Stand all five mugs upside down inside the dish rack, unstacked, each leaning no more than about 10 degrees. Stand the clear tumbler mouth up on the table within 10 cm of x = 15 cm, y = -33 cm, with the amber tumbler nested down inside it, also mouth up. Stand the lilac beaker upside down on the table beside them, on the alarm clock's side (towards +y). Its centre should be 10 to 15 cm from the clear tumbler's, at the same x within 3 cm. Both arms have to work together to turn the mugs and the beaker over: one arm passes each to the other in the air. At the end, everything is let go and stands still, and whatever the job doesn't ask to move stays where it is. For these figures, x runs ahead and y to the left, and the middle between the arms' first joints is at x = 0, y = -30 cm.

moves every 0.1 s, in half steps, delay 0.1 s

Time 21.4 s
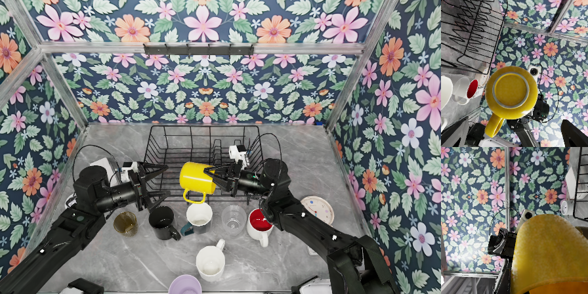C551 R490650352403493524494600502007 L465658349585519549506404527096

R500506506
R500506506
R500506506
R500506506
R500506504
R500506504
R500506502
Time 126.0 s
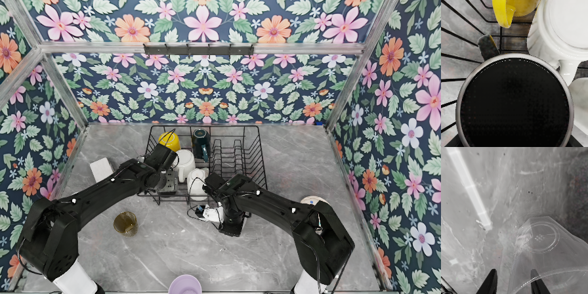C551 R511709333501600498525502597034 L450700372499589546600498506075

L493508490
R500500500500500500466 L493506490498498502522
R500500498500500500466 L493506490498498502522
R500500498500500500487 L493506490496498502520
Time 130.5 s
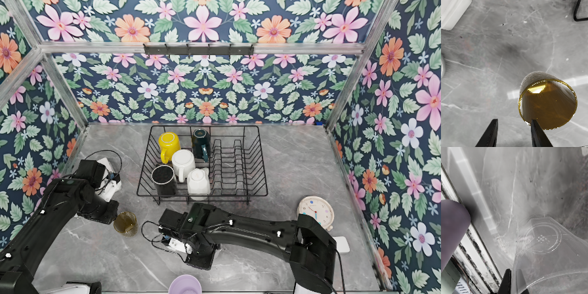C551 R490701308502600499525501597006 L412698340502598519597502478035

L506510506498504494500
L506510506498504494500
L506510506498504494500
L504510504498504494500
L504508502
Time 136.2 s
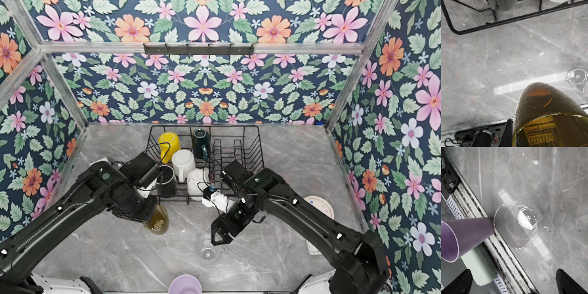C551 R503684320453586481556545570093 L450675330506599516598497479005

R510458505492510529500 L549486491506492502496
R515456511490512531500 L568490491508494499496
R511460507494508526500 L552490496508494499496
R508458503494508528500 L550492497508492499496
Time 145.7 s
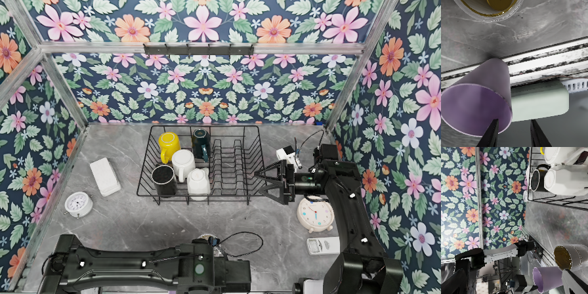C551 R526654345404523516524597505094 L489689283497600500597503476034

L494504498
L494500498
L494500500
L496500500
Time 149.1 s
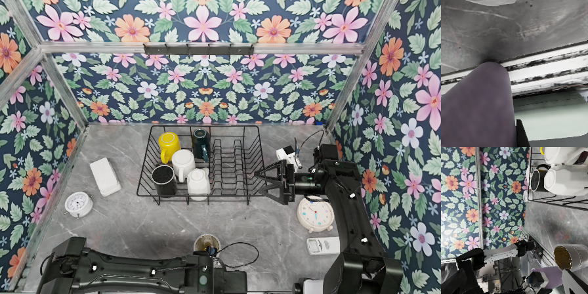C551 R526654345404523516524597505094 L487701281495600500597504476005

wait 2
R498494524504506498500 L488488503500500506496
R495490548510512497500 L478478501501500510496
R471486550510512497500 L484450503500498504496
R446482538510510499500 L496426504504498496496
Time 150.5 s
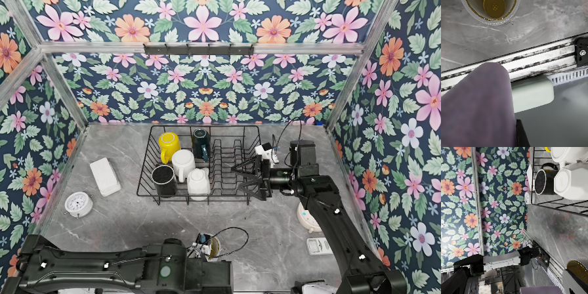C551 R510655348404524515525597501094 L487676282518598506596483477005

R492494505508504501500 L521428513509502457496
R496492504510502501500 L514430525511504449496
R496492502510502501500 L504434536512506443496
R496490502510502499500 L487450549512508445496
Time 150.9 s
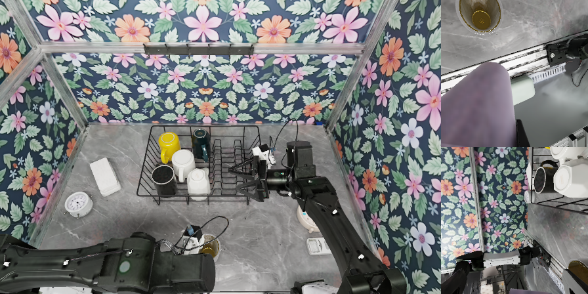C551 R510656349404524516525597500094 L485666284539592509590464475005

R496490502510502499500 L486456561514508443496
R496492500510500499500 L488458563514510441496
R498494500506500500500 L494452555514516439496
L501444546514520437496
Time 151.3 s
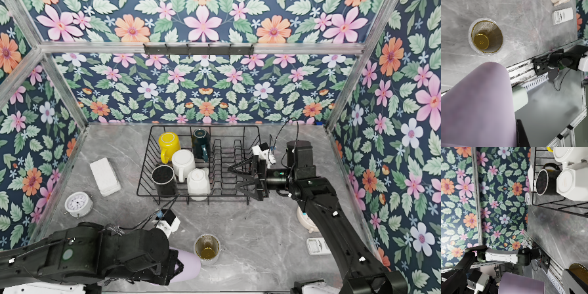C551 R509654349404524517525597504094 L475662295559579515580445476005

L507438542516522435496
L517434545520522435496
L523428551523520432496
L534424560527518432496
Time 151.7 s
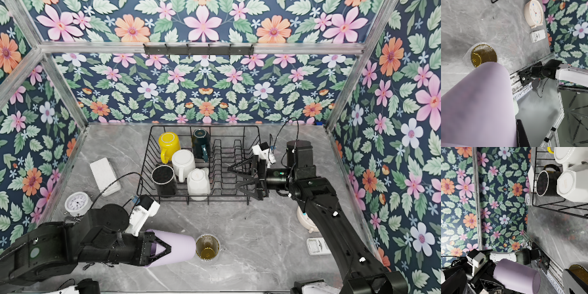C551 R509654349404524517525597504094 L470658304577561519564428475005

L539420566531516432496
L541420573535516431496
L539416578541516429496
L533410576545516429496
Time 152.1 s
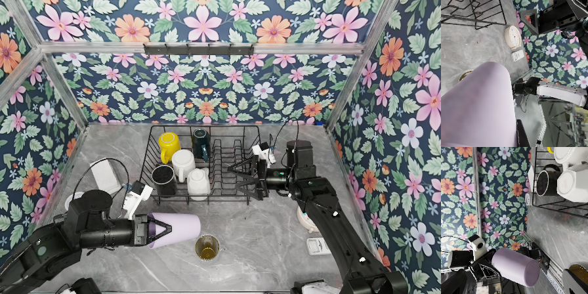C551 R509654349404524517525597504094 L471657317588540526546416473005

L529402572549516428496
L525398566551516428496
L520398561551514428496
L514410557549512430496
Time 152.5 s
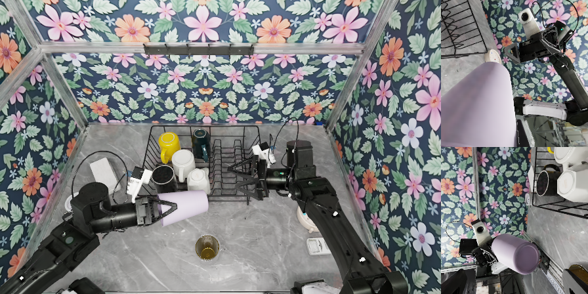C551 R509654349404524517525597504094 L474654330595514529524409466005

L506420560548510433496
L502436554542508441496
L499450548537506449496
L498460536531506458496
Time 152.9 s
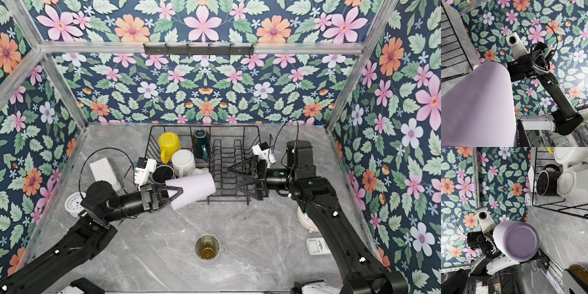C551 R509654349404524517525597504094 L477655342595494530506407464005

L495456516530506466496
L494448500532506474496
L492450495531504480496
L494466496525502486496
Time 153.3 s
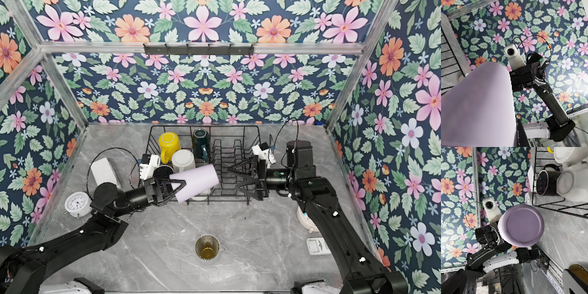C551 R509654349404524517525597504094 L477655346594484529496407462005

L494478500519502491496
L494484502518502493496
L494488504516502493496
L496488504516502493496
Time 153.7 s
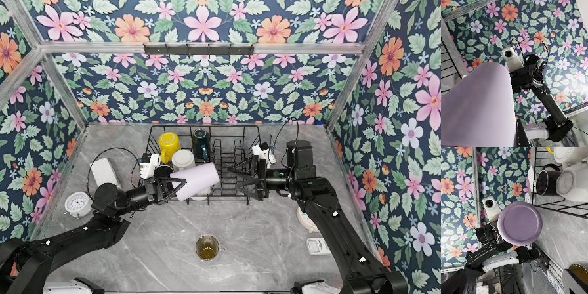C551 R509654349404524517525597504094 L478656347594483529495407464005

L496484500518502493496
L494478496520502493496
L494472494522500495496
L493472492522500495496
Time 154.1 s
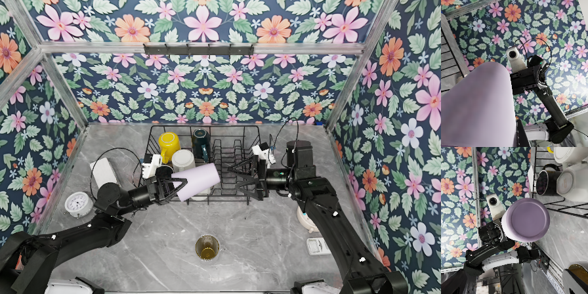C551 R509654349404524517525597504094 L478658348594484529495406465005

L494474494522500495496
L494474494522500495496
L494474494522500495496
L496478494518500495496
L498482494514502497496
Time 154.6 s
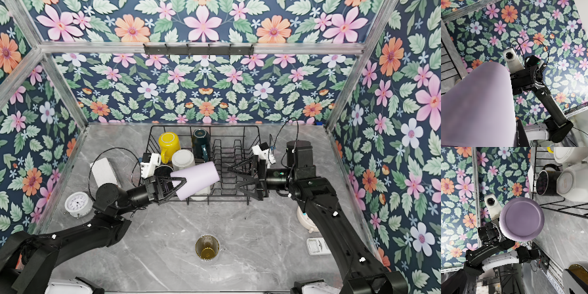C551 R509654349404524517525597504094 L477656348594481528493408461005

L498488494510502497496
L500492498506500500496
hold
hold
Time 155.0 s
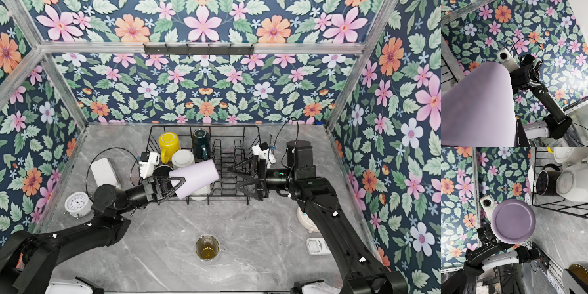C551 R509654349404524517525597504094 L477654347594479527492410456005

hold
R489492515506508502500
R476484532510514503500
R453494519508510503500
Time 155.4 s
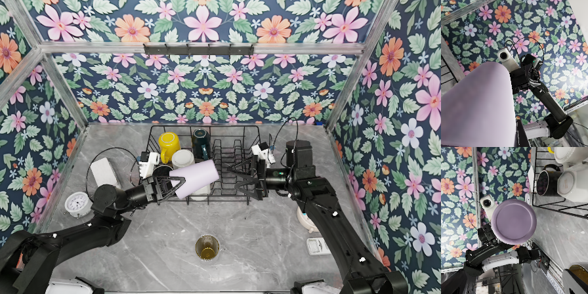C551 R507654349405524518525597506094 L477654347594479527492411456005

R440508506504504502500
R446518498498500502500
R455518519
R465518538498506500500
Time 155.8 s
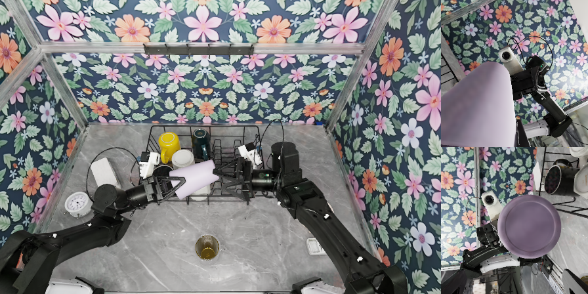C551 R498654347404523515524597508094 L477655348594479527493410457005

R477516540498508500500 L500496500
R481508539500508500500 L498496500
R480494537504508502500 L498494500
R478492538504506504500 L498496500
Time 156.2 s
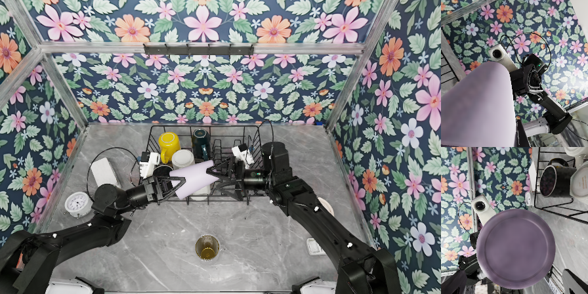C551 R494658351404525516526597505094 L477655348594480527493410457005

R482494533504504502500 L500496498
R486494529
R486494527
R484496525502504502500
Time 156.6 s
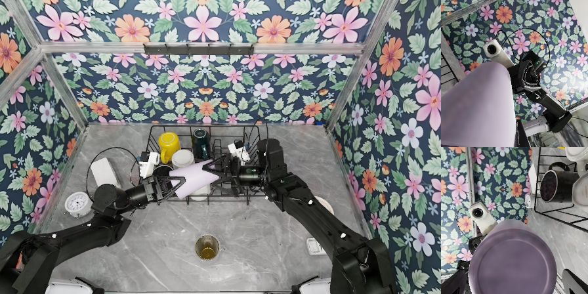C551 R492659354404525515526596505094 L477655348594479528493410457005

R484498525
R486496525
R491494521
R495490518
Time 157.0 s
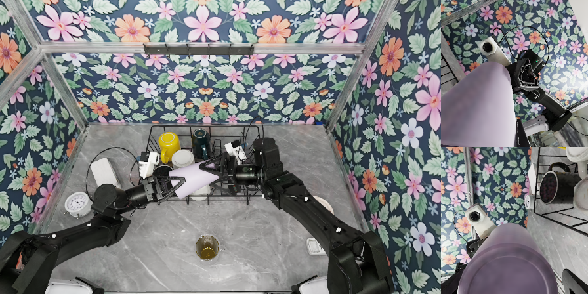C551 R490660355404525515526596504094 L477654348594479528493410457005

R497490516502504502460
R497490516502504502460
R497492516502504502460
R499496514502504502460
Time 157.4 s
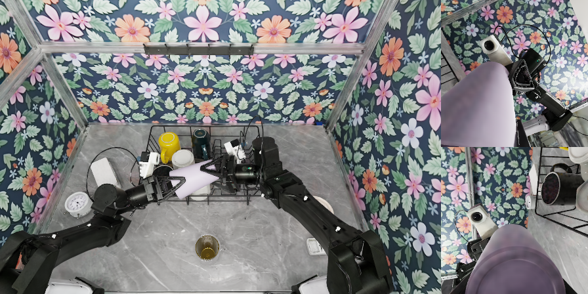C551 R489659355404525515526596505068 L477655348594480528493410457005

R499496514502504502460
R501496512502504502460
R501494508
R501494508 L500496496
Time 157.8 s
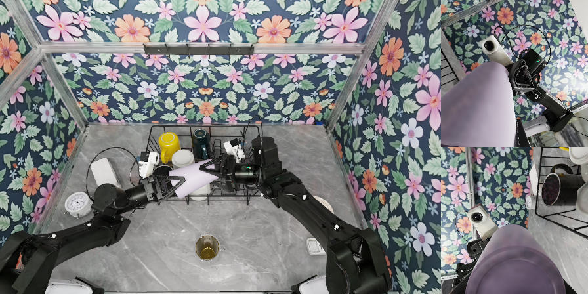C551 R489660356404525515525597505068 L477655348594480529494410457005

R500494506 L500496496
R502494506 L500496496
R502494506 L502496496
R502494506 L502496496
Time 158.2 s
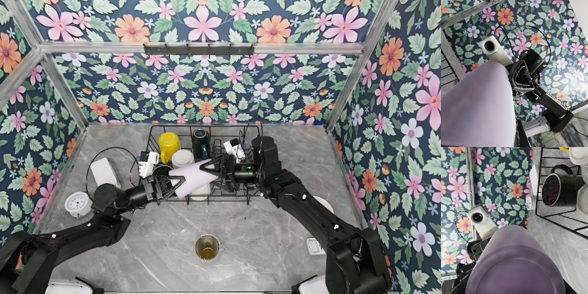C551 R489660356404524515525597505068 L477655349593480529494410457005

R500496504 L502498496
R500496502 L502498496
R500496502 L502498496
L502498496
L502498496
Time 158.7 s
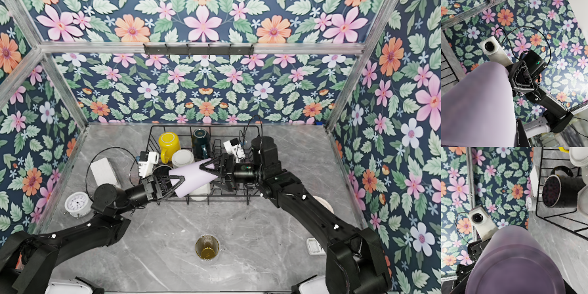C551 R489659356404524516525597505068 L477655349593479530494410457005

L502498496
L502498496
L502498496
L502498496
L502498496
L502498496
hold
L502500496
hold
L502498496502502500530
L502500496502502500530
L502506500498502500521
R501510492 L501518512490498503500
R501510492 L501522514488498505500
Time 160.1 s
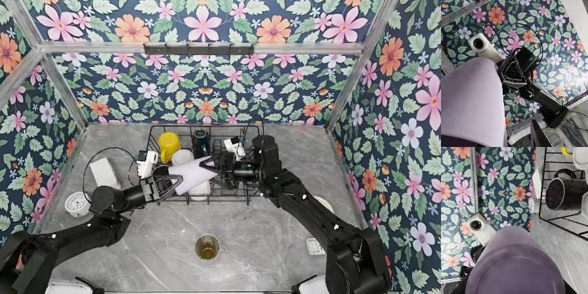C551 R489658357404522517523597505068 L477651346593475526490413452034

R501510492 L501522514488496505500
R505512490498496496490 L492524505488500505500
R509514487496494494490 L484524495490504505500
R517516491495496490490 L462542499489498511500
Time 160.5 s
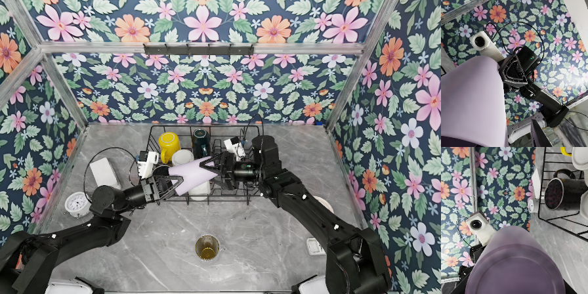C551 R489658357404523517524597505068 L477653346594477524490412454034

R524516492497498486490 L444560504485490517500
R519514491497498488490 L446554506487488515500
R509520479503496478490 L447554510492480523500
R500526472508494469490 L443562518492474531500
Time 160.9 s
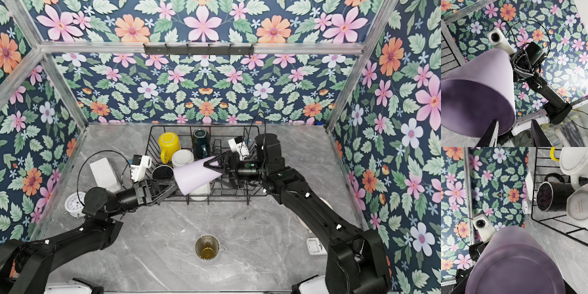C551 R492660359406529519531595504068 L470658346595484528497409458034

R487530457515492461490 L433560521499466540500
R472538440517488455490 L433558521501464544500
R463546426517486451490 L435558520501464548500
R465546426519486451490 L436556524503462550500
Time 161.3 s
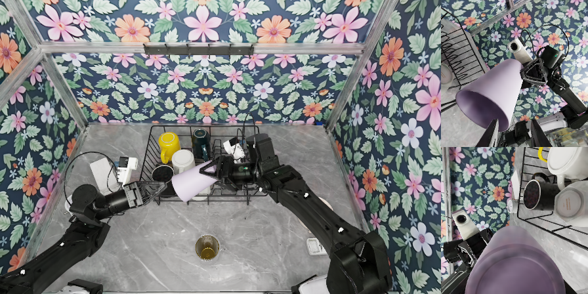C551 R488664353413546519549586514068 L460661347591498541519412456034

R469544430521488448490 L432548529506462552500
R471542434521488448490 L430546529506462554500
R472542436521490448490 L428544529504462554500
R474546438521490448490 L428544527504464556500
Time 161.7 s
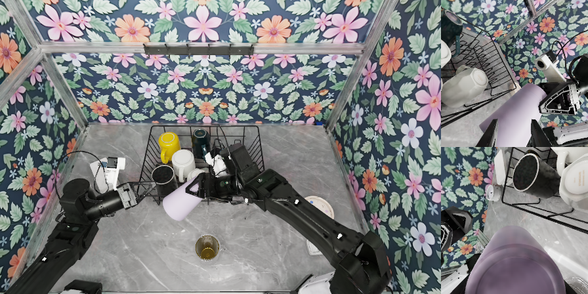C551 R480668343424563519565570529068 L452664350582515556544422456034

R474556440518490447490 L426542525504464558500
R476562439516492443490 L423540523504466558500
R478560441516492443490 L421536523504468560500
R480556441518492443490 L419534522504468560500
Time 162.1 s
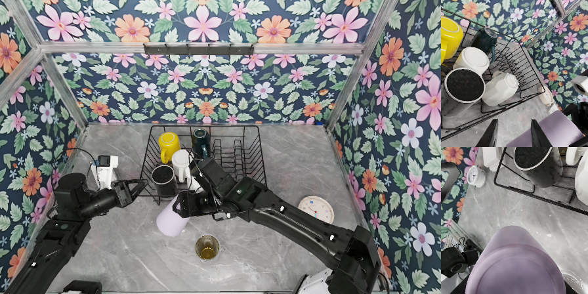C551 R472674333439577521577549541068 L443667354567531567567437462034

R484556441518492443490 L419532522502470562500
R486556441520492443490 L419532520500470562500
R480556445520492446490 L417530520498472562500
R479552451519492453490 L419530518496474558500
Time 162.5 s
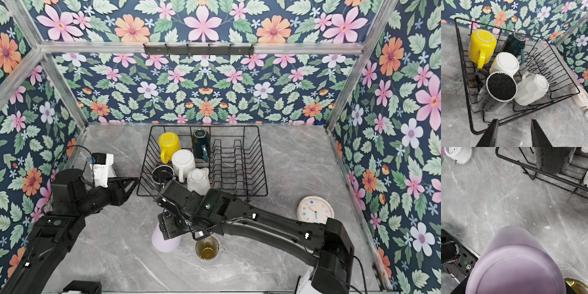C551 R465680323456586527582525552068 L434668357549544575585458469034

R490542467514496465490 L433526513495480548500
R502544476512498469490 L437524510497482544500
R511544483508498473490 L441520510497484542500
R507544483506498478490 L445516510497484538500
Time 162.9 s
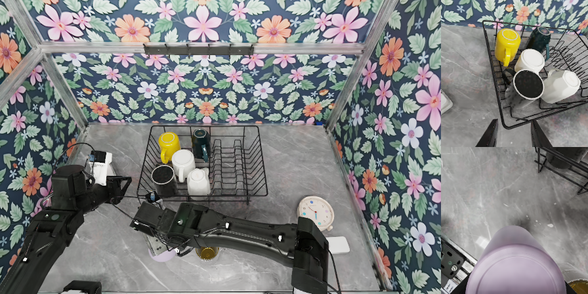C551 R460685319466589531581511557068 L427671359535553577594475475034

R507540483505498480490 L451510509498486532500
R511536483503498482490 L456508507498488528500
R513532485503498482490 L462506507498490524500
R515532485501498484490 L464504506497490522500
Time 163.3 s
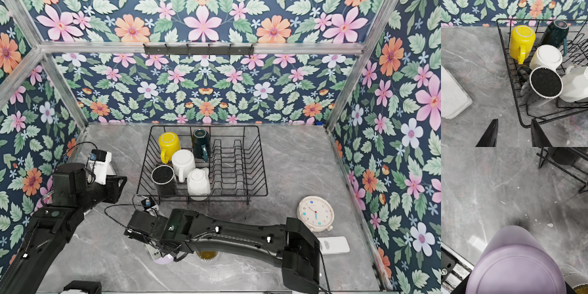C551 R459689318470590533581506558068 L423672360526557578597486479034

R515534485501498482490 L466504506497490522500
R517534483501498482490 L468504504497490520500
R517530485501498484490 L470504504497492520500
R519524485499498486490 L472504506497492518500
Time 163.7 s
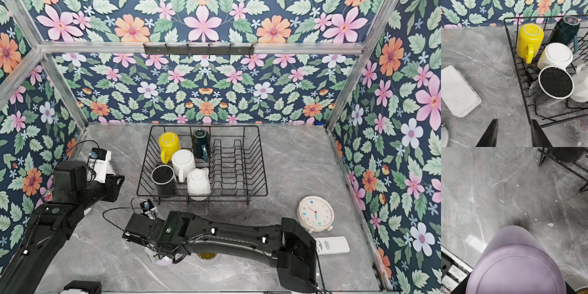C551 R459691318472590533581504558068 L420672361520559578598492481034

R519520487499500488490 L476502504497494516500
R519520489499500488490 L478502501497494512500
R519520489499500488490 L482500499499494510500
R519520487499500486490 L484502499499496508500
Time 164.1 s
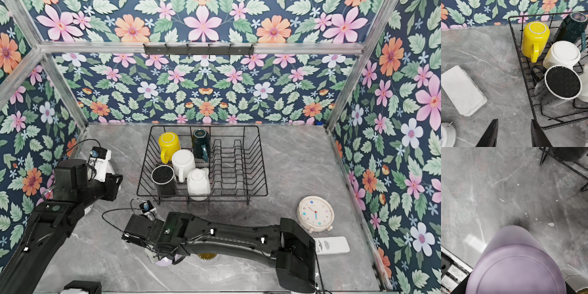C551 R459691318472590533581504559068 L419673362517560578598495482034

R519520489499500488490 L484502499499496508500
R517518491499500488490 L486502499499496508500
R512514495499500492490 L488502499498496506500
R510510499 L492500499
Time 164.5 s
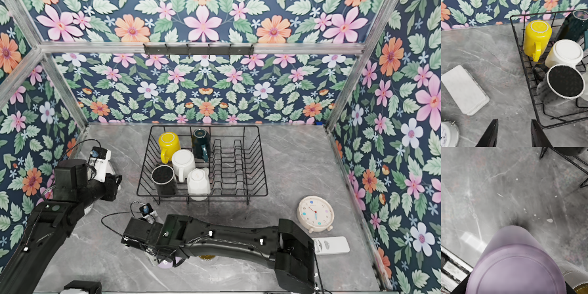C551 R460693316476591533580500559068 L418673362515561578598498482034

R506508500 L494500500
R502504500
hold
hold
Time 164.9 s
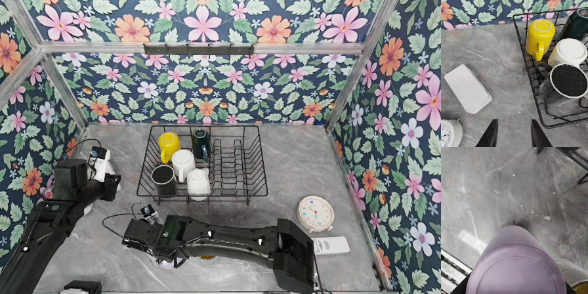C551 R461694316477592533581499559068 L418673362514562578599499483034

hold
R488500507511504507490
R477500514519506515490
R484522503519502511490
R491538493517498507490
R497534492510498503490
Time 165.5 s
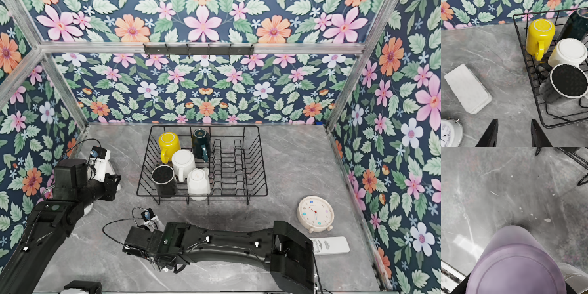C551 R462700315478590539581494559068 L418673362514562578599499483034

R498520498506500506490
R496512502
R502512502
R502510502500500500516
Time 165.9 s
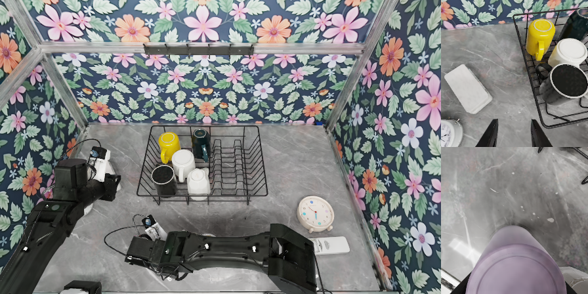C551 R461702315476588542581494559068 L418673362514562578599499483034

R504510502500500498516
R504510502500500498514
R502508502
R502506502
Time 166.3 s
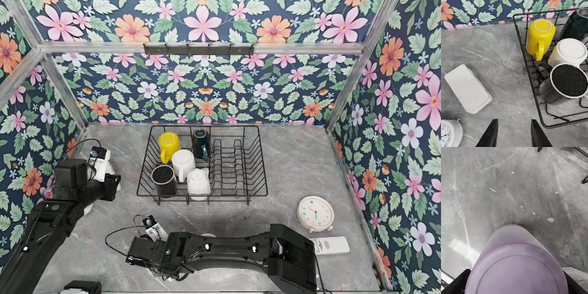C551 R462702315476588542580493559082 L418673362514562578599499483034

hold
R512496497498500496500
R524490494497502490500
R531462488497502488500
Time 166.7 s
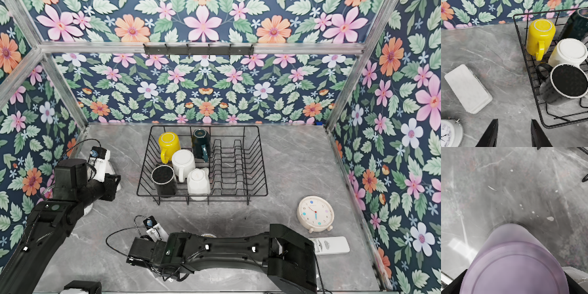C551 R463703315478588542580492559082 L417673362514562578599499483034

R533432482497502488500
R519402479500500498500
R510386477500500506500
R505392480503500510500
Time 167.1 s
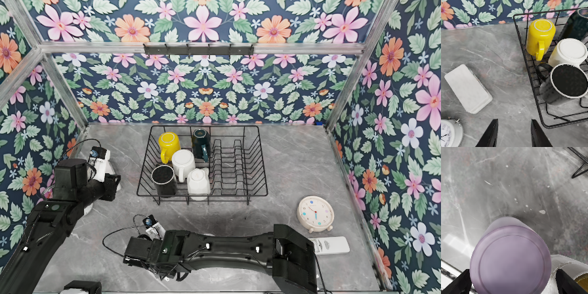C551 R464695312481589541580490559082 L417673362514562578599499483034

R501400486503500512500
R503430490503500510500
R510454493
R512466495
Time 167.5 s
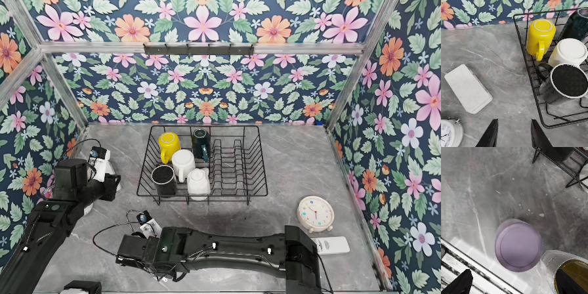C551 R463687311478588541580492559082 L417673362514562578599499483034

R510468497
R508468497
R506466498500502506500
R506470498
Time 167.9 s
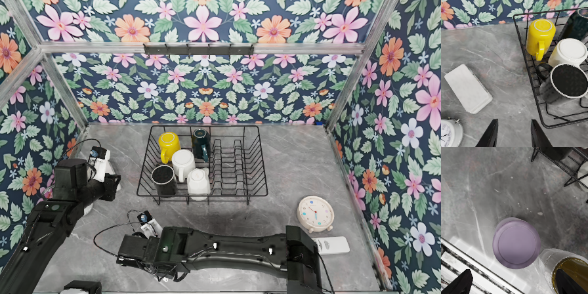C551 R464685311478588541580492559082 L417673362514562578599499483034

R502478498
R500490498
hold
hold
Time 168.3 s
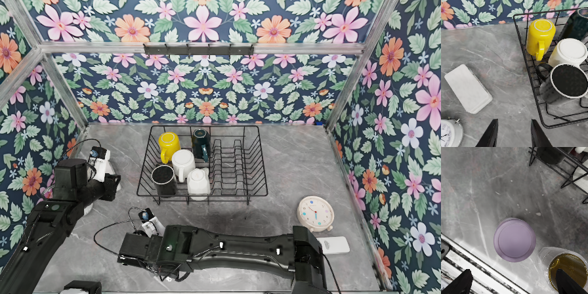C551 R464682310477588542581494559082 L417673362514562578599499483034

hold
R498504500
hold
R498504500
R498504500
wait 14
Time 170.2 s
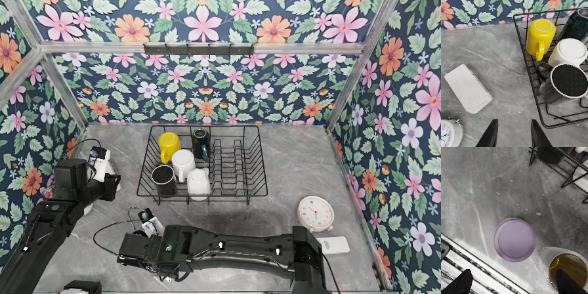C551 R464682310477588542581494559082 L417673362514562578599499483034

hold
hold
hold
hold
